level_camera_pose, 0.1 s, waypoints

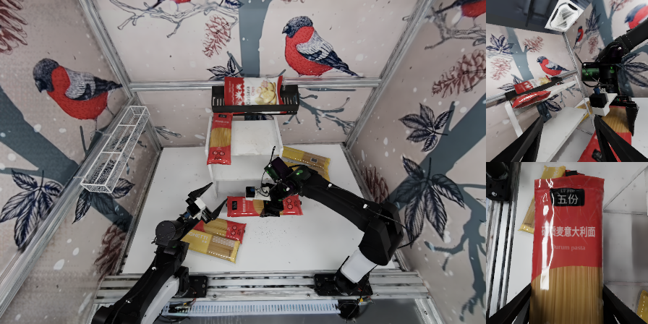R 65 722 370, -48 88 1, -4 -3 100, 79. L -95 585 348, 72 -33 61, 69 35 -64, 70. Camera 900, -1 77 64, 100 1 0
R516680342452588501496497600079 L476646337572467561569535436070

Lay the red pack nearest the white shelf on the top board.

R519676341449586498492497600038 L478648335582473550556557440071
